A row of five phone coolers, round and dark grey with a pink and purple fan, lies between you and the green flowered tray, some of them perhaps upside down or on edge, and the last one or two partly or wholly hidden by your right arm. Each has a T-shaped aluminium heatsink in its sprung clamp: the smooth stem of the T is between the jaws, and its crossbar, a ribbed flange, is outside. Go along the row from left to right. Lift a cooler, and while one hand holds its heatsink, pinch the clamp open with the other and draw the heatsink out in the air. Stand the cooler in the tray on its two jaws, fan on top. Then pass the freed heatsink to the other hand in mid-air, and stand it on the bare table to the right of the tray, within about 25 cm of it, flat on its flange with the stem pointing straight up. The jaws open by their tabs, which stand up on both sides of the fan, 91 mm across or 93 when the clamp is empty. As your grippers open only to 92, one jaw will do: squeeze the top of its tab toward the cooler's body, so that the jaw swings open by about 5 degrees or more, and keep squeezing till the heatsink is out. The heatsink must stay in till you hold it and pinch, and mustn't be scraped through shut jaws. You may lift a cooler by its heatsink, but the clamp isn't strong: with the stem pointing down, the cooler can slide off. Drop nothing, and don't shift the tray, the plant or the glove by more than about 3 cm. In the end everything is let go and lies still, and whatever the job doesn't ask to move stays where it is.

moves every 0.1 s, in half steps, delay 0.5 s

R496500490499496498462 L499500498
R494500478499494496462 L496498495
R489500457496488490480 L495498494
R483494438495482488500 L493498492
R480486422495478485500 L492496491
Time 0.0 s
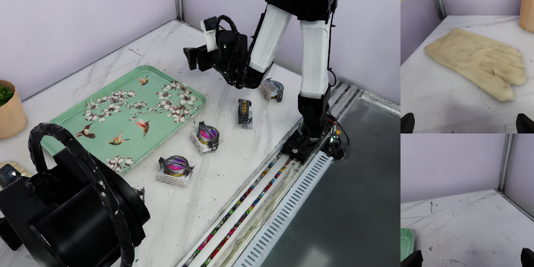C549 R500637461447511584585498553092 L404649325413538531539514591092

R479490415496476483500 L492494491
R484500427494480481500 L493494492
R487508427494480478500 L492494491
R490512424492480475500 L491490489
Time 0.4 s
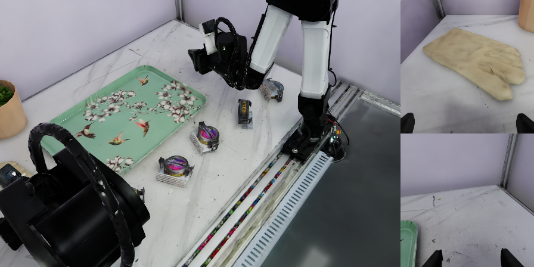C549 R499639458445515582583496556055 L404650326413538532539514591092

R488510415492478475500 L491490489
R495506439494486481500 L493490492
R494508441494486481500 L492488494
R490504437496486480500 L491486492
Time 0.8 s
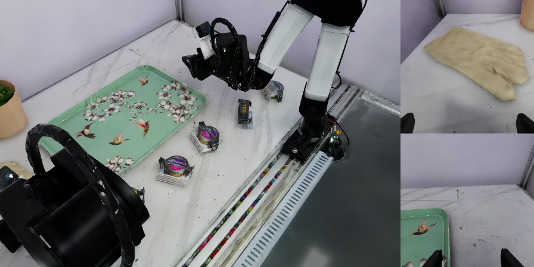C549 R495636445435520574574493567055 L404650325413539532539513591092

R482494421494480481500 L490486488
R483482443495486488500 L489484491
R484484445495488488500 L491484492
R485490439493486485500 L491484492
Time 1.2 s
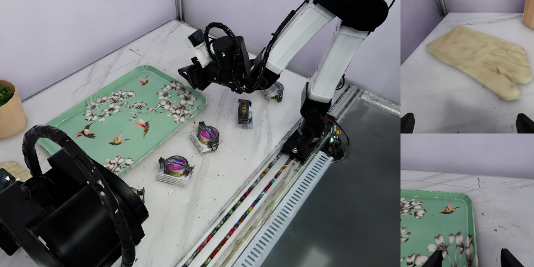C549 R492637432429530564564488576055 L403650323414539532539513591092

R479488418491480484500 L489482491
R484484442494486490500 L491482492
R486484441492486488500 L489482494
R485488434493484485500 L488482492
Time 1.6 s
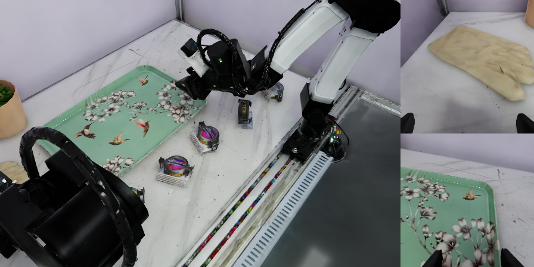C549 R490639421426539555553484583055 L402650322414540531539513591092

R479484415491478484500 L485482489
R483486435492484488500 L488482492
R486494438491484484500 L486480493501500507500
R488502431491482481500 L486478493501502507500
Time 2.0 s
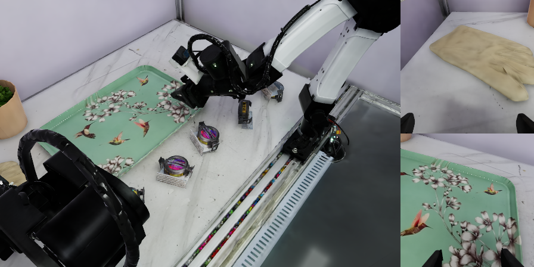C549 R487639410425547546543482589055 L401650321414540531539513591092

R479502412489478478500 L484476490501500507500
R485500431491482484500 L486476493502500506500
R488500434491482484500 L485476495502500506500
R490502430491482481500 L483476493501502507500
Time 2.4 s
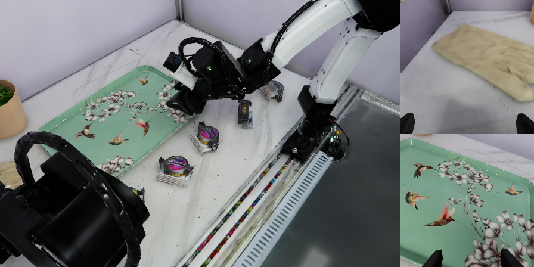C549 R484637399424553537532482593055 L400650319414540531539513591092

R481498411489476478500 L481476490501500507500
R484496429491482484500 L483474496501500507500
R489498433490482482500 L485474497501502507500
R493504427493480480500 L482472497502502509500
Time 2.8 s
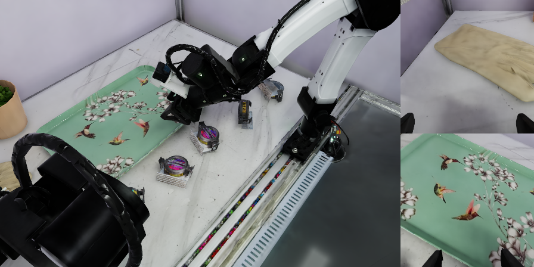C549 R481637388425561527521483596055 L400650318414541531539513591092

R485502410490476477500 L478470493502500509500
R491498428493480482500 L480470496502500509500
R494498431491482481500 L480468499502500509500
R494500429492480478500 L480468499502502509500
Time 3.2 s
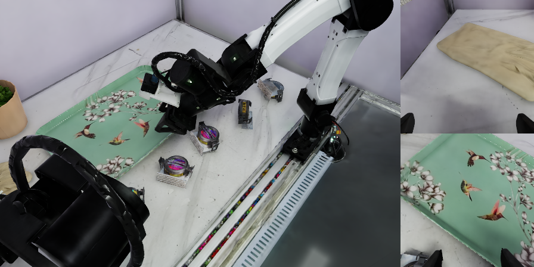C549 R478637377428567517509485598055 L399651316414541531539513591092

R485498410490476477500 L479468497502500509500
R494500429491480481500 L480468499502500509500
R499502432493480480500 L480468499502500509500
R502504435494480478500 L479468497502500509500
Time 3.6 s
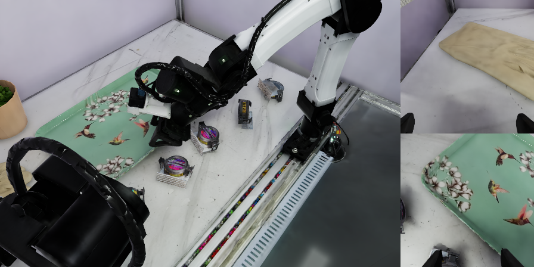C549 R475637365433574507497487599055 L398651315414542531539513591092

R495500430494478481500 L480468496504500510500
R499500435496480483500 L482468497504500510500
R501508452497484484500 L480468499504502510500
R498514464497488487500 L480468499504500510500
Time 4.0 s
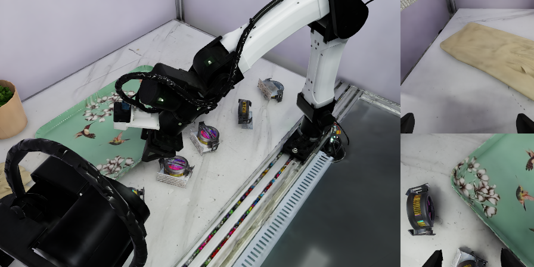C549 R471636354439579498486492599055 L397650314415542531539513591092

R499518474498490489500 L482468500502500511500
R500516476499490490500 L482468500501500510500
R499508477499492493500 L482468500501500510500
R496504477499492496500 L482468500504500510500
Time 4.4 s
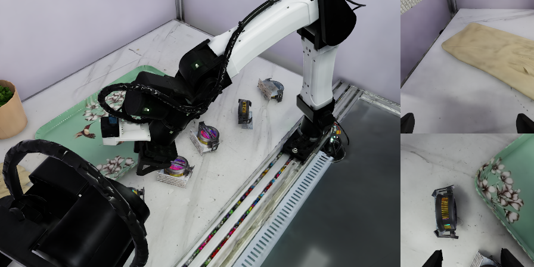C549 R469637344445583490477496597055 L396650313415542531539513591092

R496504477499492496500 L482468500504500510500
R496506477499492496500 L482468500504500510500
R499504480499492496500 L482468500504500510500
R503500485499494496500 L483468502502500509500
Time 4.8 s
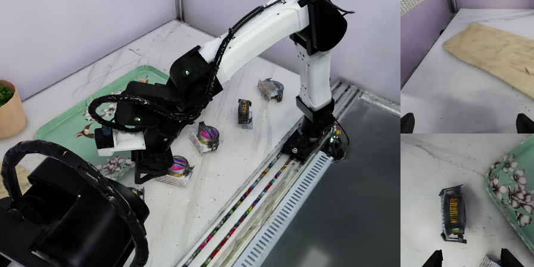C549 R468640342450586489474498597055 L396650313415542531540513591092

R504496489 L486472502502500509500
R504494489 L490476501501500507500
R504496489 L492480499501500507500
R504496489 L492482499501500507500
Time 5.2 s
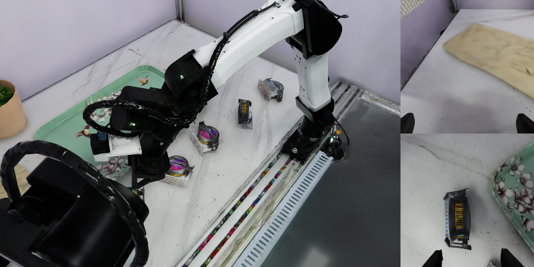C549 R467641340451586487472498596055 L396650313415542531540513591092

R503498492 L494488500
R503500495 L496492501
L497492503
L496492501
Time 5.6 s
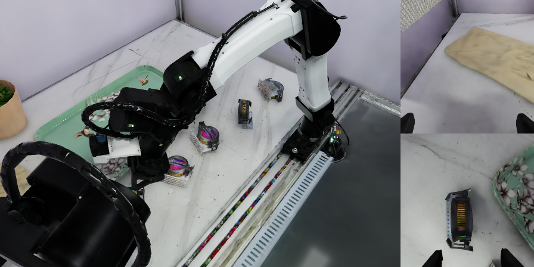C549 R466641339451586487472499596055 L394648313414540532539513591092

L498494501
hold
hold
hold
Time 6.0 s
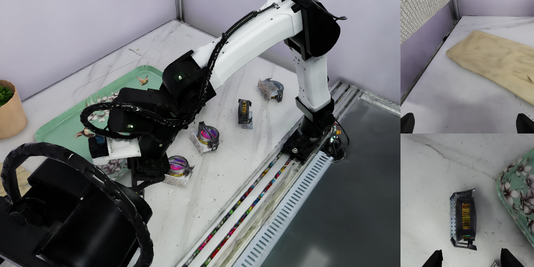C549 R467641338452587486470499595055 L394647313413539531539514591092

hold
hold
L503504500
R497504500
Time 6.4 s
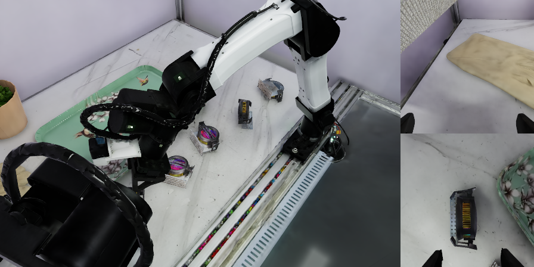C549 R467641338453587486470499595055 L393646313413537532539514591092

R496510498 L503504500
R492522494 L503504500
R487530491
R481540484
R478544484498502504500
R473546484497504505500
R471544485497504505500
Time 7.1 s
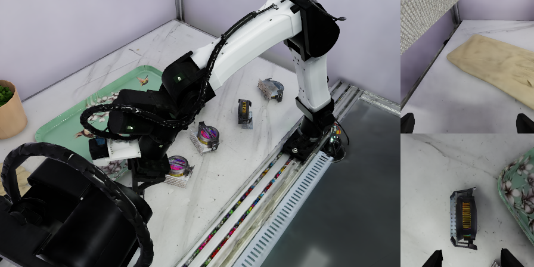C549 R467642338453587486470499595055 L393646313413537532539514591092

R470540489497504505500
R471536491497504505500
R472520492495504507500
R474510494497504508500
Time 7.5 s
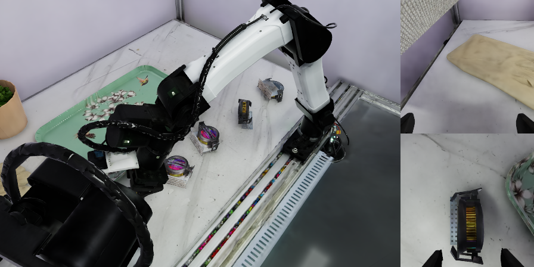C549 R465649336455588486469499595055 L393646313413537532539514591092

R478498496497504508500
R482494497497504505500
R486494499497504505500
R490496501498504504500
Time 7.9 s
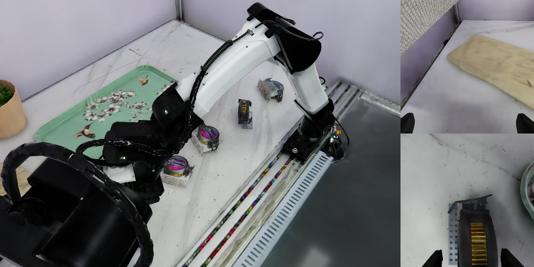C549 R463657334455588487469499595055 L393646313413537532539514591092

R494500502498504504491 L504498505502502496460
R494500502497504503491 L508494512502506493460
R494500502498504501460 L517488522504510489460
R498502504500502500460 L523484533505516485477
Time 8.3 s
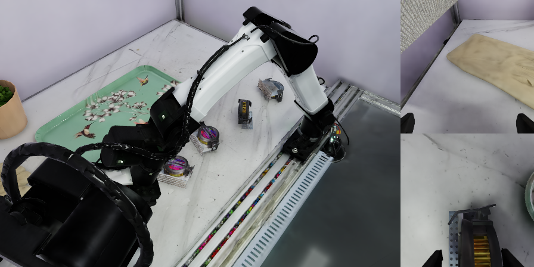C549 R461658333454588486469499595055 L393646313413537532539514591092

R498504504500502500470 L533480551507522478486
R500504503500500500473 L538476560509528474500
R500494503500500500473 L549476569509532468500
R500482503500500500473 L556480571508534464500
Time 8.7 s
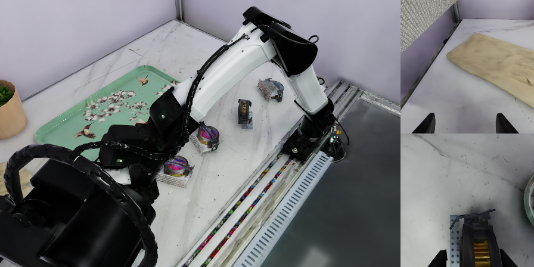C549 R460657333452587486470499595038 L394645313413538532540514591049

R501482502 L548492556505528466500
R501460502 L550492555504528465500
R501440502 L555490558505530464500
R500436503 L549486553505526469500
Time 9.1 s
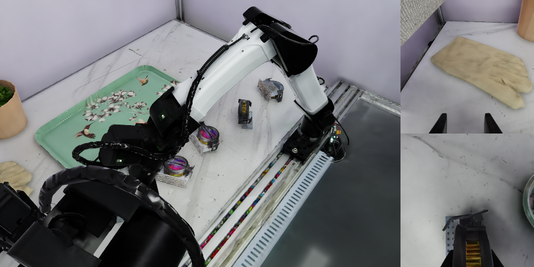C549 R460657333452587486470499595028 L399640319419541543550507586031

R494416518496500511490 L550476555508528469500
R493402535496500520490 L554474556509528468500
R495398536496500520490 L547474552509526471500
R487390556494498529490 L550472552508526472500
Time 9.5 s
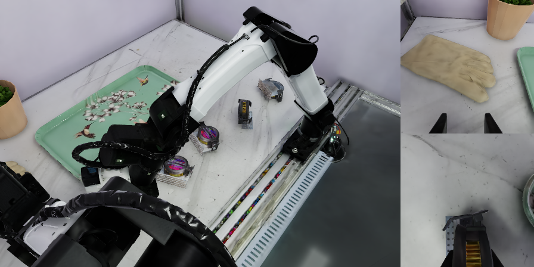C549 R460657333453587486470499595028 L405637328433549555562497578031

R480394565493498538490 L547474549506526471500
R482404577493496541490 L551474553506528471500
R478416551493496535490 L538484538505520475500
R470410547491494542490 L541490538503520473500
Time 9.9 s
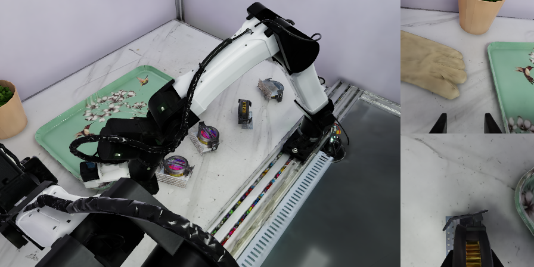C549 R461652335453587486471499596028 L412633337447554566571486569031

R468406549491492548490 L544488541502522472500
R473402563491492550490 L547478552505528472500
R466392574492494555490 L551472556506530471500
R459382572490494559490 L553474555507530468500
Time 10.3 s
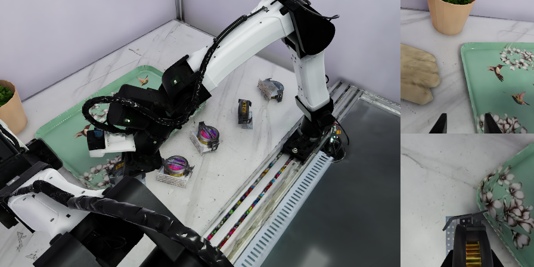C549 R460645347444582487473497596028 L418627344461555574577476559031

R463382567491492560490 L554476554507530468500
R464382563491490560490 L556474552507530468500
R466382564493490562490 L557474551507530468500
R467378566493490562490 L557472551507530468500
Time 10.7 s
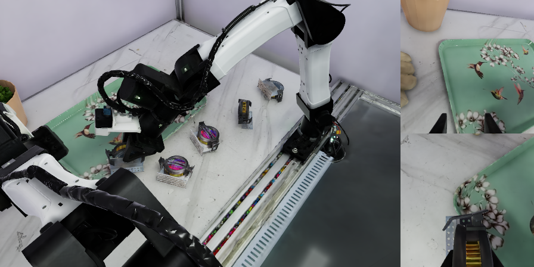C549 R459641357435575485474496596028 L423625351474556579580467549031

R470376563494488563490 L557472551504530468500
R473374555495488562490 L553474546505528469500
R478378545497488558490 L548476540502524472500
R482384531499488551490 L540484528502520475500
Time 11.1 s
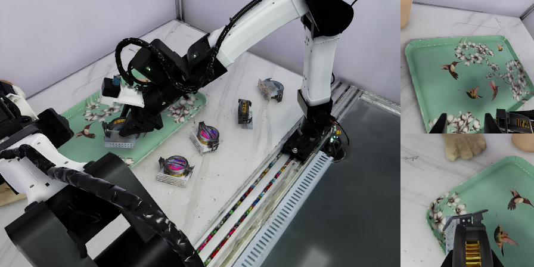C549 R456636369424563484476495597028 L428621358490554583582457538031

R487392522501490547490 L535490528500516479500
R492400518500490543490 L529496528500514482500
R493410517501492538490 L526500527498510486500
R495416515502492536490 L521500524500508487500
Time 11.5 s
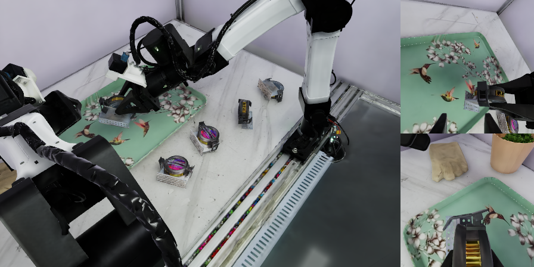C549 R452630383413547482477495597028 L436616367509550586581446524031

R496420514502494533490 L517496522501508492500
R498426513502494530490 L512492524502508493500
R498432513504494529490 L511492525502508493500
R499434514504494529490 L511492525503508492500
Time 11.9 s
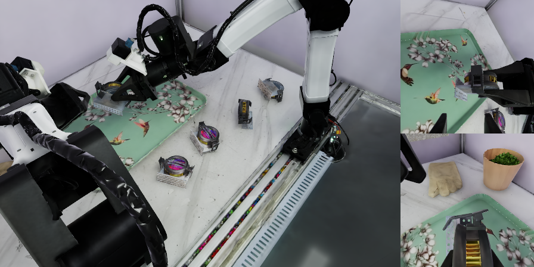C549 R450624388409536480476495597028 L439615371517549586578440518031

R498440510504494526490 L510492521502506493500
R501446504503496521490 L509490516503506495500
R500450500503496519490 L508488512502504496500
R502454499503496519490 L506488510502504496500
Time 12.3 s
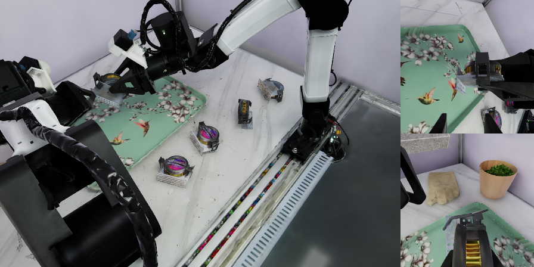C549 R449620391407529479476494597028 L441616374521549585577438517031

R502454499503496519490 L505490509502504496500
R502456499504496517490 L505490509
R500458500503498516490 L505492506
R501464502503498513490 L505498503
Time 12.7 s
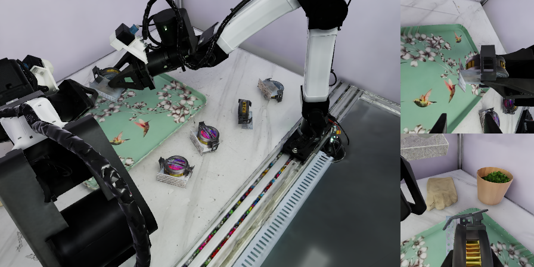C549 R448618393406526478476493597028 L442617375522548585576437516031

R503472500502500509490 L503502500
R503478500502500506490 L502504499
R503484500 L502504499
R503492500 L503504497
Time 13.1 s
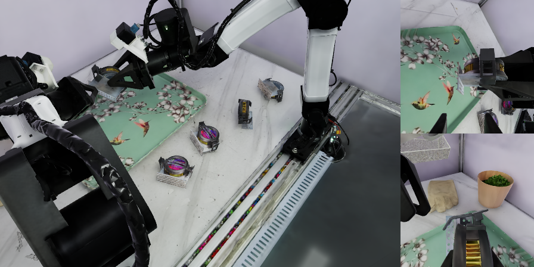C549 R448616392405523477475492597028 L442615376523547585576436515031

L500502497
R500504500
R500506500
R500506500
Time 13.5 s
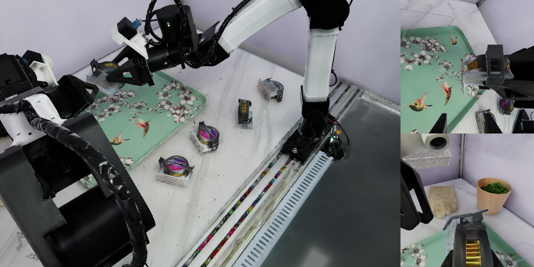C549 R448613392405519477475490596028 L443615377524546585575436513031

R500506500
R500506500
R500506500
R500506500
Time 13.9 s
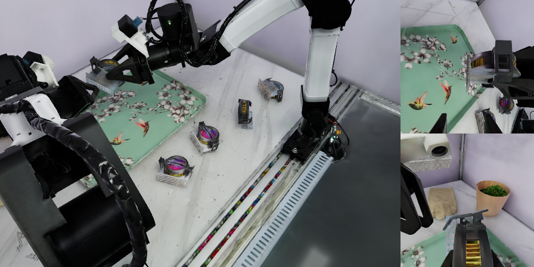C549 R448612392404518477475490596028 L443615377525547585575435514031

R500506500
R500506500
R500504500
R500504500
R500504500
R500504500
R500504500 L501500504
L504502510
L504508520
L508512530501500502500
L506516540
L500514540
L496510535504496505500
L492504531505496506500
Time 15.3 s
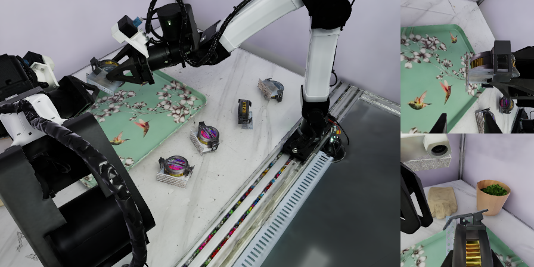C549 R449612392404518477475490596028 L443615377525547585575435514031

L492502528505496506500
L494504526504496505500
L495504528503496503500
L494504526503496503500
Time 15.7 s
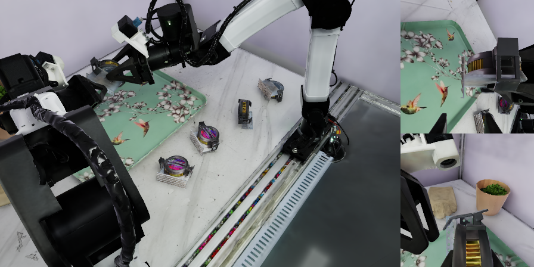C549 R449612392404518477475490596028 L446618381528547584574434513031

L494504526503494503500
L493502519502494506500
L492500515502496506500
L491498511501496504500
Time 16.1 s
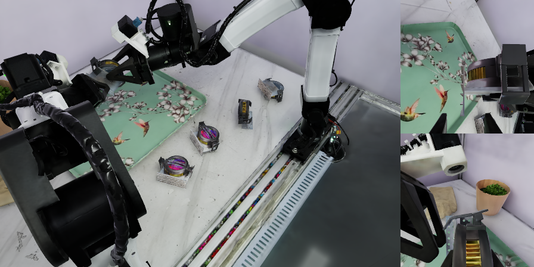C549 R449612392404518477475490596028 L447620384527547584575435512031

L491498511
L492500509503496503490
L492502509503496503490
L494504508501496502495
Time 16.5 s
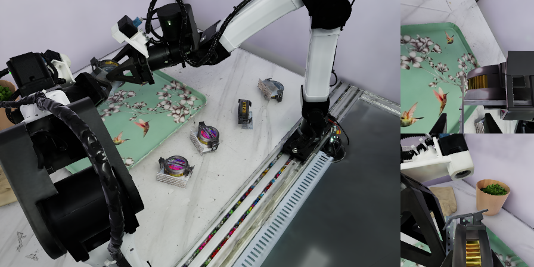C549 R449612392404518477475490596028 L447620386527547584575435512031

L497504505
hold
hold
L502500499500500500479
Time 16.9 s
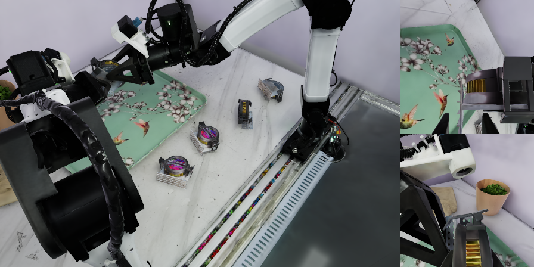C549 R449612392404518477475490596028 L447620387526546585575435512024

L502502499500500500479
L500502497500500500493
L503502497
L503502497
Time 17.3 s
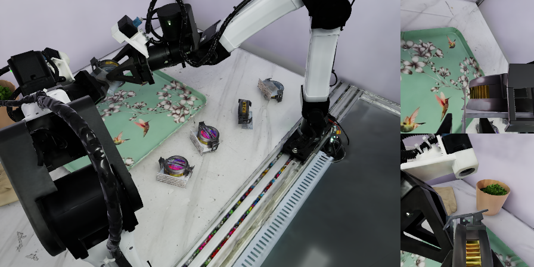C549 R449612392404518477475490596028 L446620387525546585576436513021

L503500497
L503502497
L503502497
L503500497
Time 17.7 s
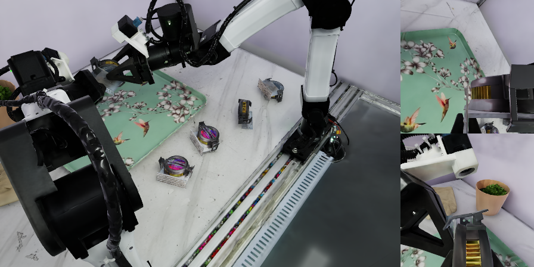C549 R448612392404518477475490596028 L445620388524546585575436514002

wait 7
R500500500500500500523
R500500500500500500523
R498500501500500500521
L500492503
L498486504
L498486504
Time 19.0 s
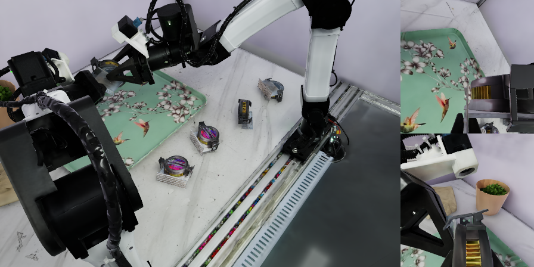C549 R449612392404518477475490596029 L446620388524546585575436513002

R508498501 L498486504
R517496504 L498488504
R536494508 L498488504
R556490513 L497488505
